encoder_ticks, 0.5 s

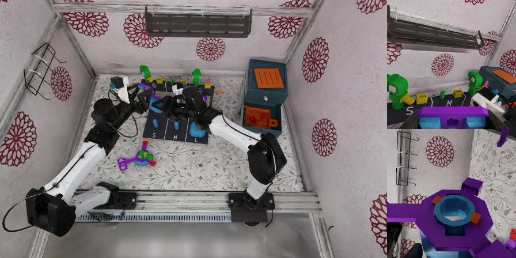R joints 41 99 75 4 -29 69, 327 99 270, 29 90 -32, 11 -36 -93, 62. L joints -19 62 47 15 13 -15, 351 147 362, 85 -52 2, -51 -82 25, 64. Camera -150 -33 972, 48 -1 -88, 0 -100 2
2517,3175,2897,2090,1714,2829,62,1837,2757,2580,2223,2192,1873,64

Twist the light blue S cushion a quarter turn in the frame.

2515,3180,2898,2102,1706,2830,93,1842,2759,2576,2230,2201,1861,22
